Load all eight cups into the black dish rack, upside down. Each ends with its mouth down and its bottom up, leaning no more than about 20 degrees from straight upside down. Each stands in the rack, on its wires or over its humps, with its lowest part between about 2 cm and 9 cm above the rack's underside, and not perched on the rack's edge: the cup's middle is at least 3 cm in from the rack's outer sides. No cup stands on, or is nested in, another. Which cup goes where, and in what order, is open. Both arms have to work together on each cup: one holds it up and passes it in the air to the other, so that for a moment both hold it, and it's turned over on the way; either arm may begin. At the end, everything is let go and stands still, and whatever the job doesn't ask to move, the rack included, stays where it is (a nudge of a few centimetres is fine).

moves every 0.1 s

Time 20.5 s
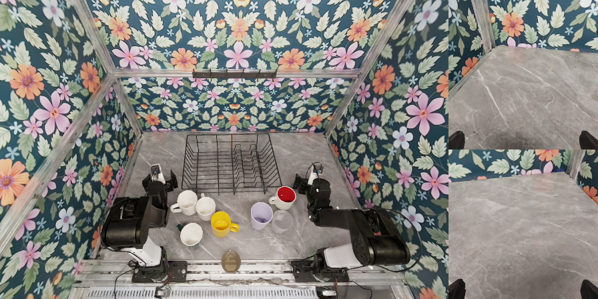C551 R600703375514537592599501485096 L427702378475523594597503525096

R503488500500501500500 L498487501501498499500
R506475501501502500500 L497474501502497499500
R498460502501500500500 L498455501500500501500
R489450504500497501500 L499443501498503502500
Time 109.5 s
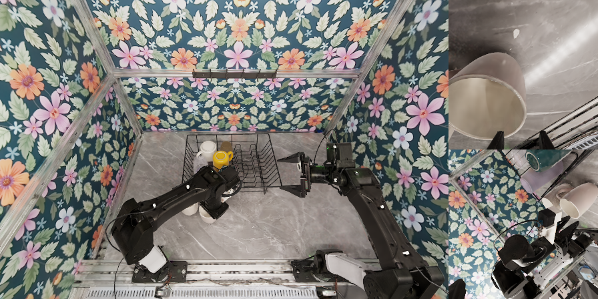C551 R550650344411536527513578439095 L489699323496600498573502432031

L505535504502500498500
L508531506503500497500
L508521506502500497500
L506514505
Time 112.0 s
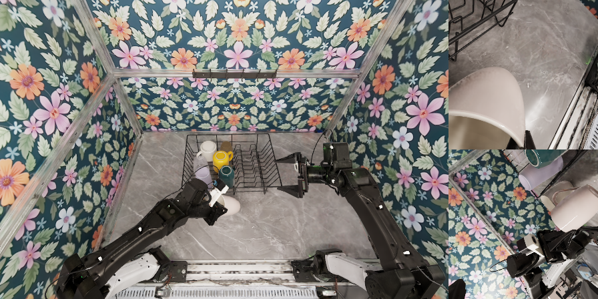C551 R545650343410536524515578439095 L504686324574563525557460428006

R459500504 L533408529544517452494
R463500508501505500500 L527405523548519457494
R470498511501508502500 L522404518551520461494
R485496514501509502500 L516412511548519469494
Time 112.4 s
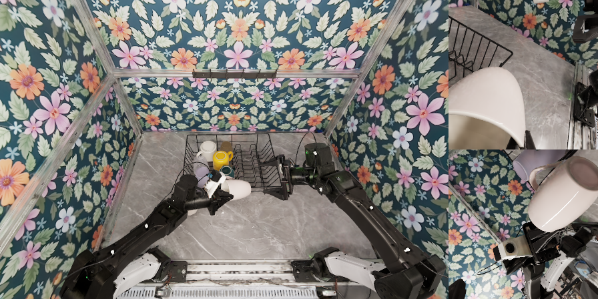C551 R533652341410537521517577438095 L510674333591529528538464415006

R494494513502508502500 L511420504546516475494
R500492511503506501500 L507432496538512481494
R500495507503504500500 L505444493531509486494
R500496505502503500500 L503455493525506489494
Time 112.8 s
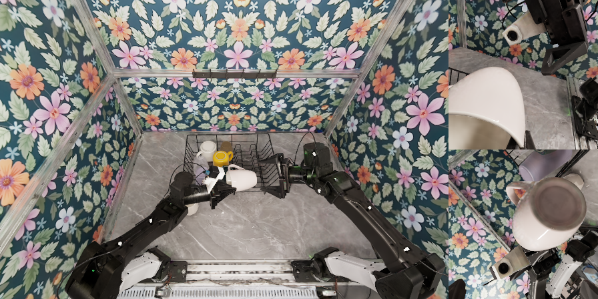C551 R532651343410536525513577438095 L512665335596512523526477406006

R500496504502503500500 L501462495521504491494
R500496502 L501465496519503492494
R500497501 L500467497518502493494
R500497500 L500468497517502493494
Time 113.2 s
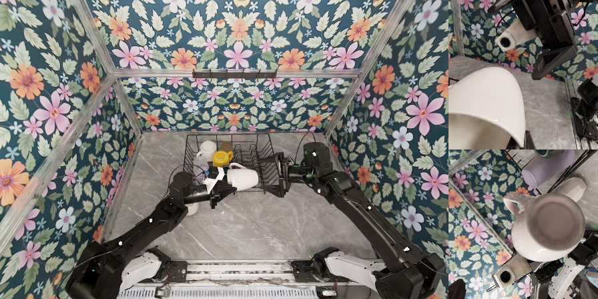C551 R532651344411536528512577438095 L513663334597509522523482404006

R500498499 L500472498514501494494
R500498499 L500475499511500495494
R500498499 L500479499509500496494
L500484500506500497494
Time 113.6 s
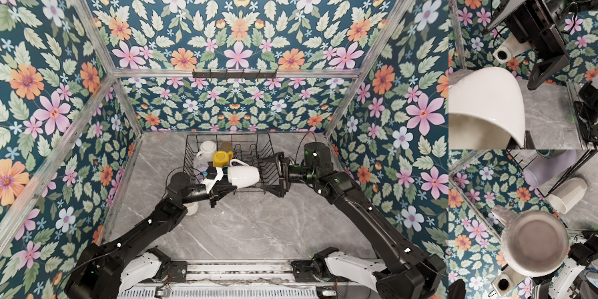C551 R532650344411536528512578439095 L513658334598503521521491403006

L500490501503500498494
L500496501
hold
L500502501
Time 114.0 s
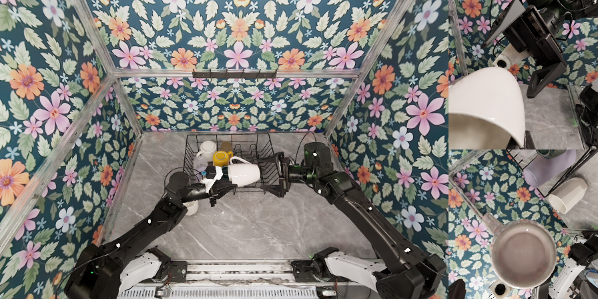C551 R532650344411536528512578439095 L513656334598501521521494402006

L500502501
L500502501
L500502501
L500502501
L500503501
L500503501
L500503501
L500502500
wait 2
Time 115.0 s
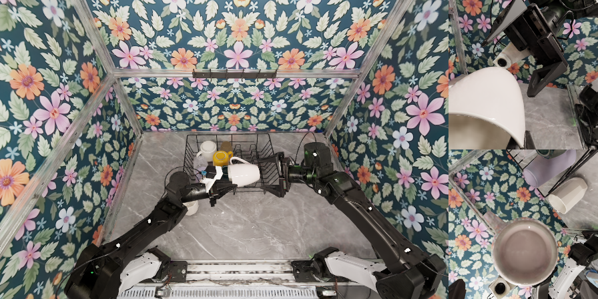C551 R532650344411536528512578439095 L513656334598501521521492403006

hold
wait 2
R488505499503500503500
R477510499505501506500
R470514504504501504500
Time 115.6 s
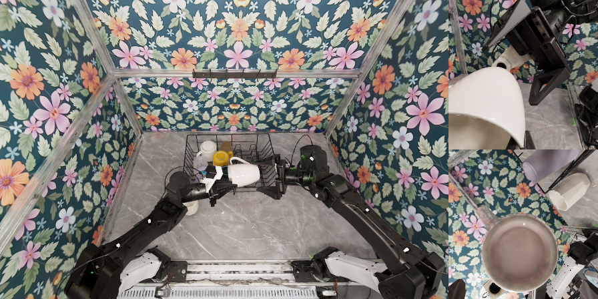C551 R528652342409533526512579440095 L513656334598501521521492403006

R470512514502503502500
R473506521502505501500
R474508521501505500500
R483502517502505501500
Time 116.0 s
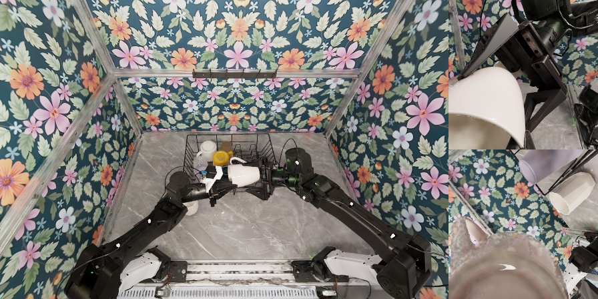C551 R519657344409534526512579440095 L513657334598502521521491403006

R491498513502505501500
R498496510502504501500
R499496508502503501500
R499497507502503501460
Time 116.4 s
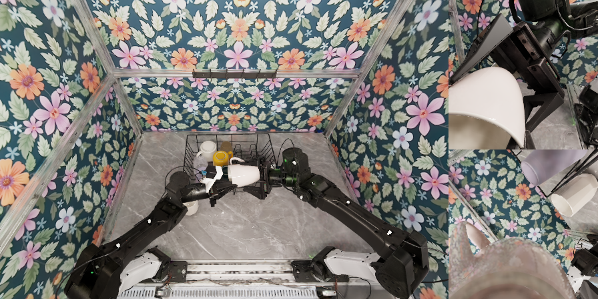C551 R518656346410533527511580441087 L513657334598502521521491403006

R499497507502503501460
R499500505500502500460 L500498501
R499499504500501500460
R499499504500501500460
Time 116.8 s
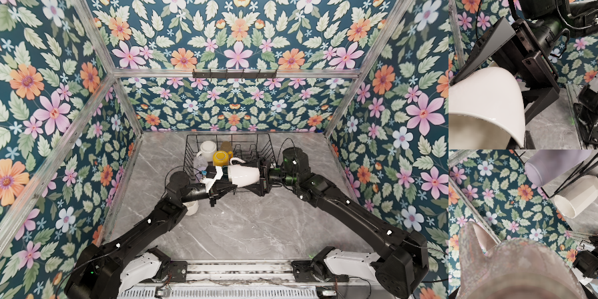C551 R518656346410532528511580441080 L513657334598502521521491403006

R499499503
R500499503
R500499502 L500498500501499500525
R500499502 L500499501501499500525
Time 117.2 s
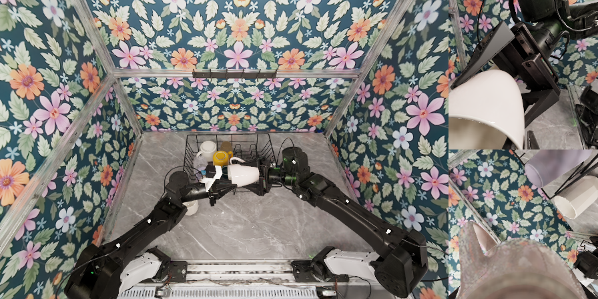C551 R517656347410533529510579440080 L512655334598500522522493403020

L500501500500500500518
R500498498 L500509500497500502500
R501498498 L500509499497501502500
R501499498 L501509499497501502500
R500499498 L489508496498502501500
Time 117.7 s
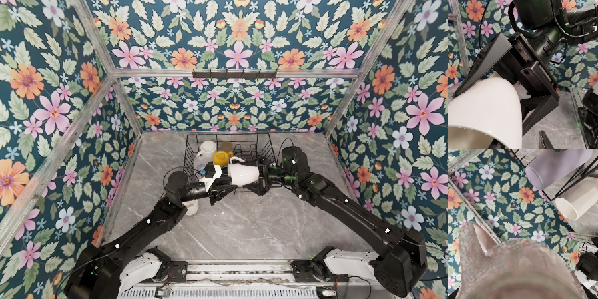C551 R517656348410533529509579439080 L512654335598499522522495403030

R500499498 L477506492499503501500
R515499500501499501490 L464508491496501502500
R530498501501499503490 L458514489492499503500
R530501515505501495490 L470533497481492508500
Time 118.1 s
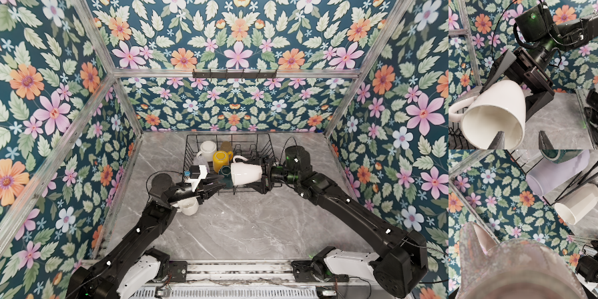C551 R523657351412534533508579440080 L501649334596495526526502404030

R522504526511503487490 L482551506470487512500
R511507537516501477490 L485566513461480518500
R509509550519500469490 L480573518457474524500
R513514557520498463490 L473571515458472530500
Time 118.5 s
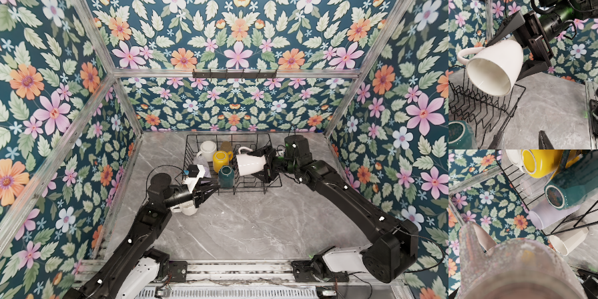C551 R526659364422547540525583451080 L496658337590515541543484411030

R517518557520496459490 L468570511460473535500
R520522555519493457490 L464574503460477540500
R522523552518491455490 L461578497458481544500
R523523550516488454490 L459576489459486546500
